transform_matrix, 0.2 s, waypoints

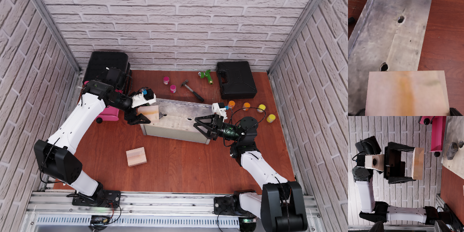R 271 -107 246, 23 97 0, 1 0 -100, 47. L 311 99 233, 6 -69 -72, -99 -14 5, 72. Camera -94 -28 961, 48 2 -88, 6 -100 1
right matrix: 0.972 0.014 0.233 0.271 -0.233 0.001 0.973 -0.107 0.013 -1.000 0.004 0.246; gripper: 0.047
left matrix: 0.135 -0.989 0.063 0.311 -0.707 -0.141 -0.693 0.099 0.694 0.049 -0.719 0.233; gripper: 0.072

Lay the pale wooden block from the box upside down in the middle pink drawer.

right matrix: 0.977 -0.030 0.210 0.264 -0.210 -0.008 0.978 -0.106 -0.028 -1.000 -0.015 0.236; gripper: 0.048
left matrix: 0.453 -0.778 0.436 0.360 -0.553 -0.629 -0.547 0.207 0.700 0.007 -0.715 0.227; gripper: 0.055
